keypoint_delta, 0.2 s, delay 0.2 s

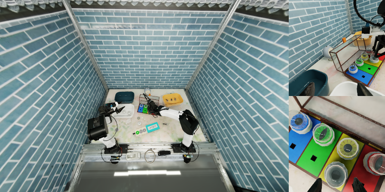R 72 819 473, -18 81 55, 95 0 32, 43. L -214 700 459, 81 -1 58, 57 26 -78, 57. Camera 891, 1 77 63, 100 -1 0

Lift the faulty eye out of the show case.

R498518504501499499492500498 L500500500502502497497499504
